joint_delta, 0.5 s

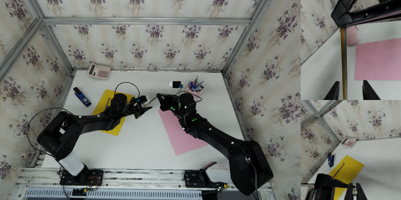R joints 27 78 40 24 -13 28, 353 -73 223, 74 64 -21, 48 -72 -50, 4. L joints -34 99 45 36 27 23, 345 -18 148, 46 -84 -28, -88 -40 -25, 31. Camera -118 -30 868, 57 0 -82, 1 -100 1

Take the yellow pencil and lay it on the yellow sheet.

R500500500500500500496 L500516514505489490501
